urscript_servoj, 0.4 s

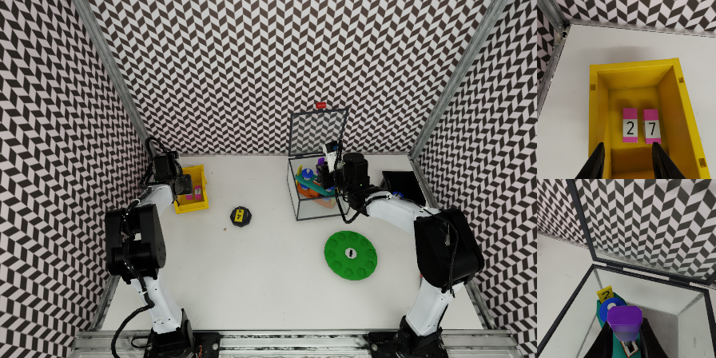R joints 19 105 68 15 -6 -2, 508 -115 188, 84 37 -39, 41 -91 1, 21. L joints 10 108 73 -10 2 2, 500 385 109, 68 9 -72, 13 -99 0, 42. Camera -117 62 886, 63 1 -77, 0 -100 -1
servoj([0.3231, 1.8329, 1.1815, 0.2677, -0.0985, -0.0422]) # right
rq_move(197) # right
servoj([0.1682, 1.8878, 1.2687, -0.1727, 0.0343, 0.0306]) # left
rq_move(141) # left

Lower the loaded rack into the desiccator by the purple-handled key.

servoj([0.4810, 1.8624, 1.2323, 0.2101, 0.4296, 0.2100]) # right
rq_move(242) # right
